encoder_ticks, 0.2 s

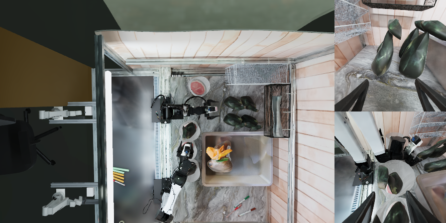R joints 66 76 59 -13 -12 -6, 139 87 238, 15 86 -49, 98 -19 -3, 60. L joints 0 91 13 66 -3 -3, 372 310 105, 98 4 -20, 5 -100 4, 95. Camera 44 358 2020, -1 -3 -100, 100 -2 -1
2795,2916,2718,1900,1907,1974,60,2045,3080,2198,2800,2016,2010,95

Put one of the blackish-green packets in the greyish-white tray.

2810,2931,2744,1929,1891,1964,60,2045,3080,2198,2800,2016,2010,95
